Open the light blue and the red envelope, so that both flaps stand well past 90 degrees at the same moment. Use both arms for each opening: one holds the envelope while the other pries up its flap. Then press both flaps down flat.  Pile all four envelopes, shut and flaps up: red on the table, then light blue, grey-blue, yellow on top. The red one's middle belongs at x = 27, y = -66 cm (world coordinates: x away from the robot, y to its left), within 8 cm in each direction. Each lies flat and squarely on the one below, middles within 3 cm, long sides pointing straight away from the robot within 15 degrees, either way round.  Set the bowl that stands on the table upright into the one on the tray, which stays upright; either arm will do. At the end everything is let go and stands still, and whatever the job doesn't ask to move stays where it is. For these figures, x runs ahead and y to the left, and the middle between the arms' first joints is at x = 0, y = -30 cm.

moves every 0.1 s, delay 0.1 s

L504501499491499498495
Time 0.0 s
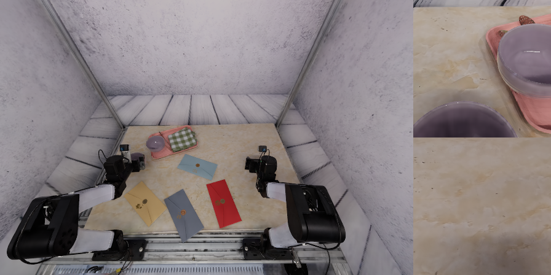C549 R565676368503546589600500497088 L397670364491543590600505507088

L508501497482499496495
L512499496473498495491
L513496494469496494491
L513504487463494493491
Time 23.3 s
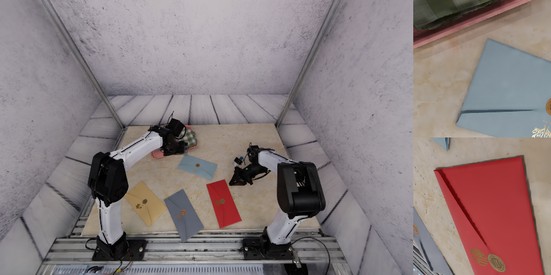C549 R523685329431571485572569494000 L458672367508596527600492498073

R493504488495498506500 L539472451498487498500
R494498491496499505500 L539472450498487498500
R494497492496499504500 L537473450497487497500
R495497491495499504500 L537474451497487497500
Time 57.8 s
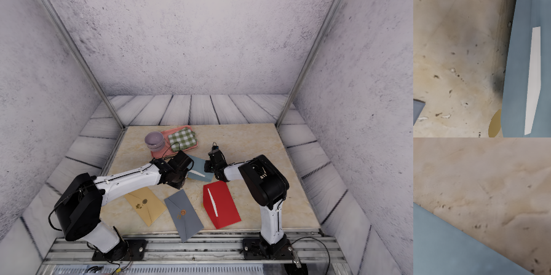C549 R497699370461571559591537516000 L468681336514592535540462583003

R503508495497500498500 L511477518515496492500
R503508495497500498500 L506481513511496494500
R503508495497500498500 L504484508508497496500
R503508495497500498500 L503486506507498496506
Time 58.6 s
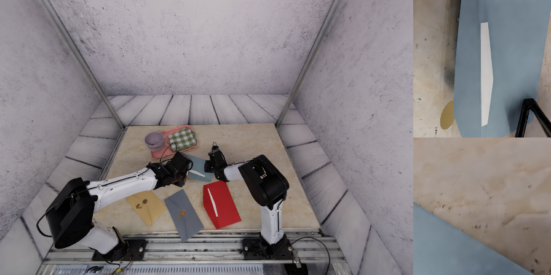C549 R497699370461571559591537516000 L471675341520585550533447578000

R503508495497500498500
R503508495497500498500
R503508495497500498500
R503508495497500498500 L500512498501500500490
R503508495497500498500 L500523497502500499500
R503508495497500498500 L499537496504500499500
R503508495497500498500 L499543497505500498500
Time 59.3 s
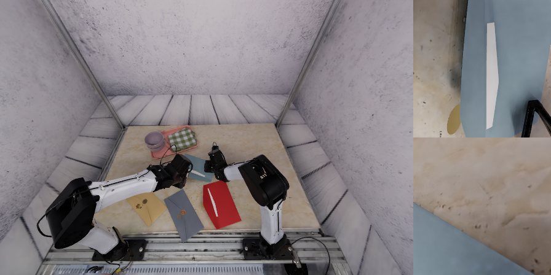C549 R497699370461571559591537516000 L470679340520584550533446577000

R503508495497500498500 L502530502505500498500
R503508495497500498500 L505525505504500498500
R503508495497500498500 L506521507505499497500
R503508495497500498500 L504524505504500498500
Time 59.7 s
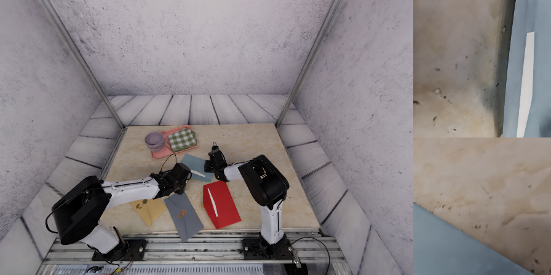C549 R497699370461571559591537516000 L470689338521582553533443576000

R503508495497500498500 L501529501
R503508495497500498500 L502520507
R503508495497500498500 L505510512
R503508495497500498500 L506505515
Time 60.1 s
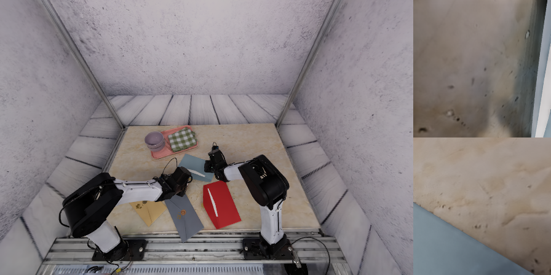C549 R497699370461571559591537516000 L470696339522581554532442575000

R503507495497500498500 L507503517
R503508495497500498500 L507501518497500501500
R503508495497500498500 L505501516494500502500
R503508495497500498500 L503500511490501504500
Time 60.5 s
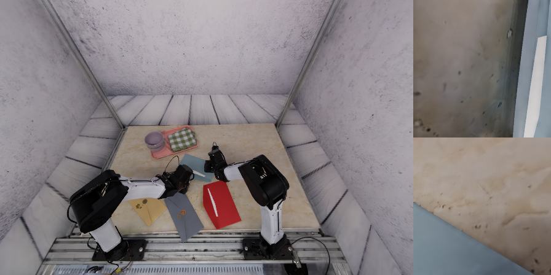C549 R497699370461571559591537516000 L473695343522581555530441575000

R503507495497500498500 L501502505487502505500
R503508495496500498500 L500504500484503506500
R503508495496500498500 L499505498483503506500
R503508495496500498500 L498507497484504506500
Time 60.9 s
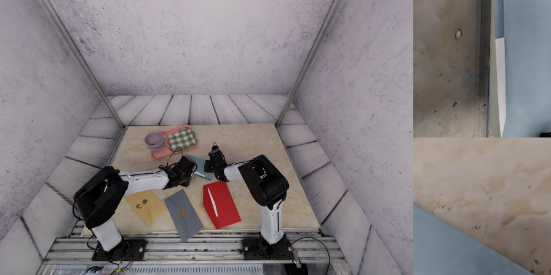C549 R497698370461570559591537516000 L475691348520584551530446578000

R503508495497500498500 L498508497485504506500
R503508494496500498500 L497509499487503506500
R503508494496500498500 L497509501490503505500
R503508495496500498500 L498509505492503504500
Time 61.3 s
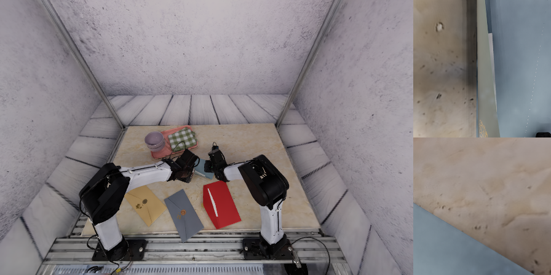C549 R497698370461570559591537516000 L476688350518588543532453582000

R503508495496500498500 L499510507493503503500
R503508494496500498500 L501511511494502503500
R503508494496500498500 L502512512495502502500
R503508494497500498500 L503514512495502502500
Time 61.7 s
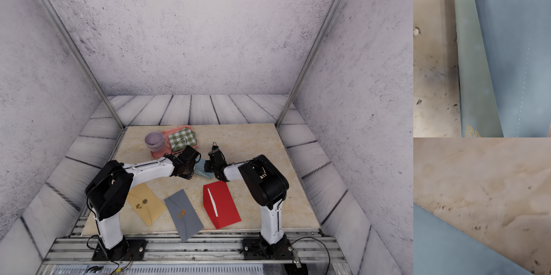C549 R497699370461571559591537516000 L477688354516589542533455583000

R503508494497500498500 L503515513495503502500
R503508494496500498500 L503518513495503502500
R503508494496500498500 L502520512495503502500
R503508494497500498500 L500519507495502502500
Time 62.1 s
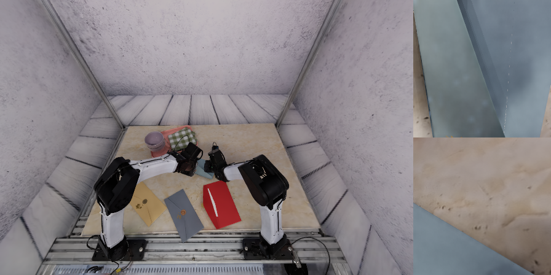C549 R497699370461571559591537516000 L479690359516590541533456583000

R503508494496500498500 L500519506496502502500
R503508494496500498500 L500517505496502501500
R503508494496500498500 L501517506496502501500
R503508494496500498500 L500516506497502501500
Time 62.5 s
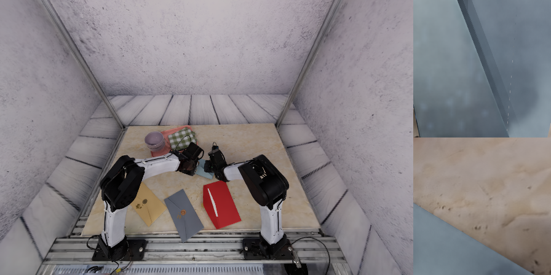C549 R497699370461570559591537516000 L480693361515590540533457584000

R503508494496500498500 L500516505497502501500
R503508494496500498500 L500517503497503500500
R503508494496500498500 L500517503497502500500
R503508494497500498500 L499516502497502500500
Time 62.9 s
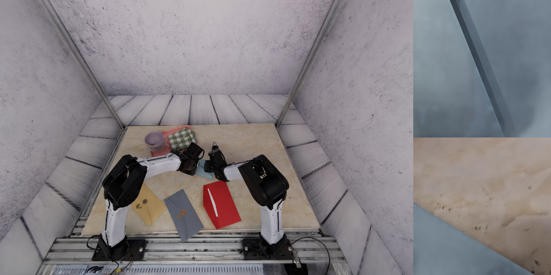C549 R497698370461570559591537515000 L480695361515591540534458584000

R503508494497500498500 L499516501497502500500
R503508494496500498500 L498515501497502501500
R503508494497500498500 L498514500497502501500
R503507494497500498500 L498515499497502501500
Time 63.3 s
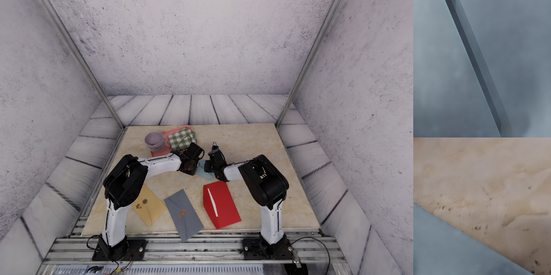C549 R497698370461570559591537515000 L480695362516590540533457584000

R503507495497500498500 L498514499497502501500
R503508494496500498500 L497515499497502501500
R503508494496500498500 L497513499497502501500
R503508494497500498500 L498508499
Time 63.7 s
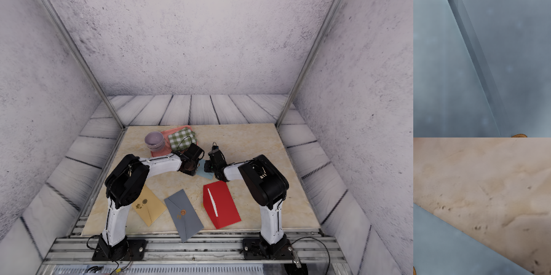C549 R497699370461570559591537515000 L480697362516591539534458584000

R503507494497500498500 L498507498
R503507494497500498500 L498507498
R503508494497500498500 L498507498
R503507494497500498500 L498506498
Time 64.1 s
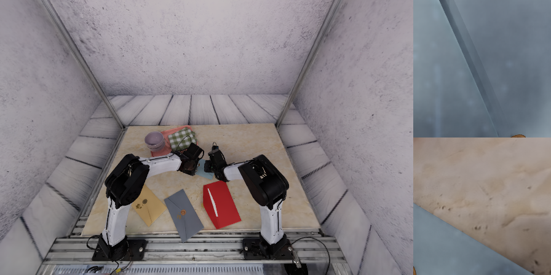C549 R497699370461571559591537515000 L480697362517591539535458583000

R503508494497500498500 L498506498
R503507494497500498500 L497506498
R503508494496500498500 L497506497
R503508494496500498500 L497506497
R503507494497500498500 L497506497
R503507494497500498500 L497501497
R503507494497500498500 L497497497
R503499494497500498500 L497491497
R503490494496500498500 L497485497
R503478494496500498500 L497477497
R504468494497500499500 L498469498
R511461484492497503500 L502456494500502500500
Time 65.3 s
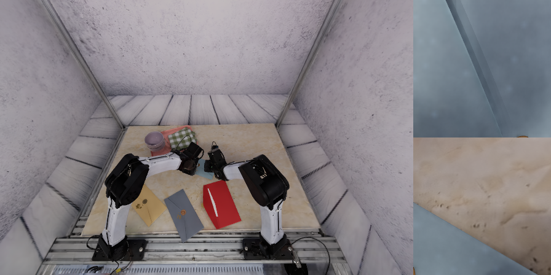C549 R498699369463574557592536514000 L479697362515592536536461585000

R515455477488495507500 L505445490502505498500
R518456471483492513500 L509445472502514496500
R521460467481491517500 L514446455503523494500
R521470461478488519500 L517455441504529493500
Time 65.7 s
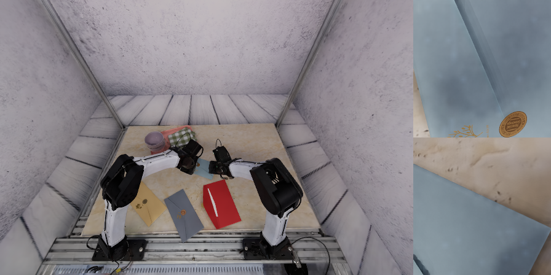C549 R505695359461583540592539507000 L478690358516593533541463584000

R520476455476486520500 L520465434504533493500
R518478452476485522500 L523470435506534491500
R517475451477484523500 L524469440508534489500
R516473453479484524500 L525467442511533487500
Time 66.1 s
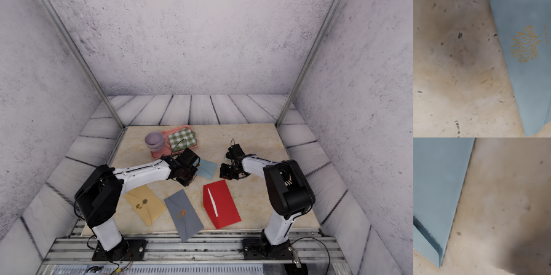C549 R515695345448585511585553497000 L479685336528593524563464568000

R516474454480485524500 L526466443512533486500
R512476463484487522500 L526467446513531485500
R508478471488488520500 L524468449514529485500
R501477485496491516500 L521470459513524486500
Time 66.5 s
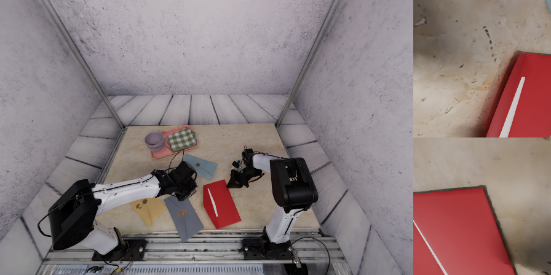C549 R522694329435574483576564488000 L482682316542589517578455544000

R496477497502494513500 L519471468512520487500
R493478505507497510500 L516473483510513489500
R493480510508499508500 L513476493508507490500
R494482512508500507500 L510478499506503492500
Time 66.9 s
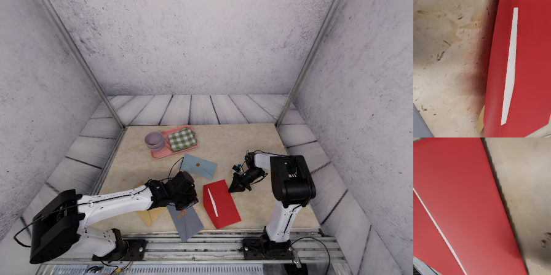C549 R523693323431567474572568487000 L485680306550585513581448526000

R495483512508500507500 L508479499505502493500
R496484512508500506500 L508479499505502493500
R497487509507500504500 L508479499505502493500
R499490506505500502500 L507482499504502494500
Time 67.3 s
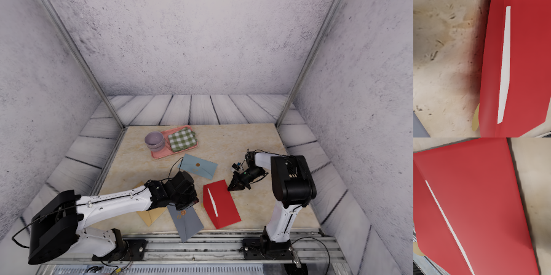C549 R522691325428565476568572490000 L486679306552584514580446524000

R499495503 L504488499503501496500
L502496499
hold
hold
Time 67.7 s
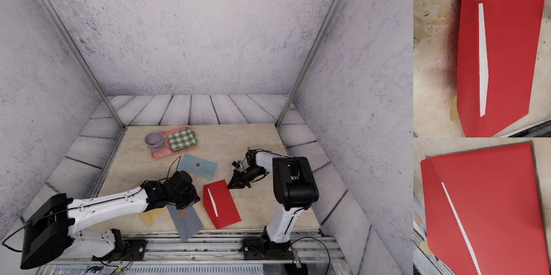C549 R521688326427565479567574492000 L487675306557581516578441521000

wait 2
R501513500500500499490 L500512500
R501525500 L500523500
R501531500 L501537501
R501535497 L502545502
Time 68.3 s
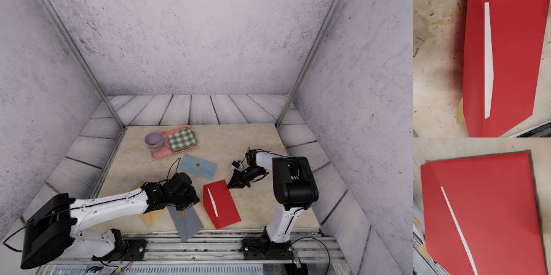C549 R521690327427565480567574494000 L487678306557581516578441521000

R501527497 L504532503
R501523498 L506523505
R502522498 L508517507502499497500
R504524497 L506521506501499497500
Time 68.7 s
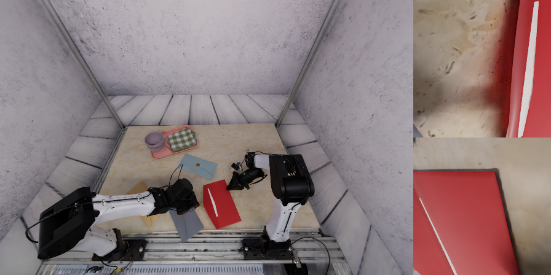C549 R521695328427565480567574494000 L486689305556582515579442521000

R506524496497501499500 L502526503
R506519496 L506518504
R504515495 L512508506
R502512494 L516502507
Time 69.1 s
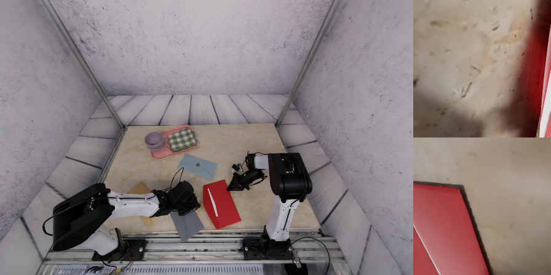C549 R522699328426565481567574493000 L487696305556582515579442521000

R501512493 L518499509
R501512493497499499500 L518498509499498502500
R502512493497499499500 L516498509498498506500
R502510493497499499500 L511497507496498510500
